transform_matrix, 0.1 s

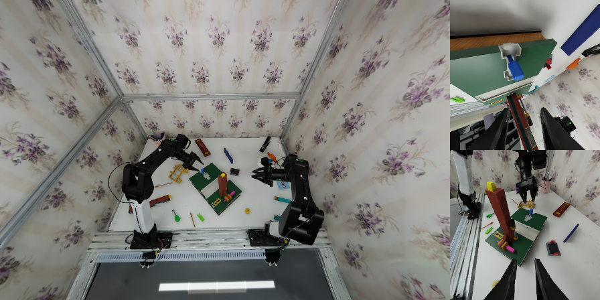R 250 -231 241, 27 88 -40, 95 -31 -2, 22. L 364 72 150, -9 -68 -73, 71 -55 43, 41. Camera -128 -71 883, 65 -1 -76, -2 -100 0
right matrix: 0.138 0.952 0.273 0.250 0.376 -0.305 0.875 -0.231 0.916 -0.019 -0.400 0.241; gripper: 0.022
left matrix: 0.697 0.712 -0.087 0.364 0.479 -0.553 -0.682 0.072 -0.533 0.433 -0.726 0.150; gripper: 0.041

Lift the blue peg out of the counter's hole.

right matrix: 0.176 0.927 0.332 0.247 0.311 -0.373 0.874 -0.241 0.934 -0.051 -0.354 0.253
left matrix: 0.465 0.881 -0.091 0.369 0.613 -0.394 -0.685 0.090 -0.639 0.263 -0.723 0.141
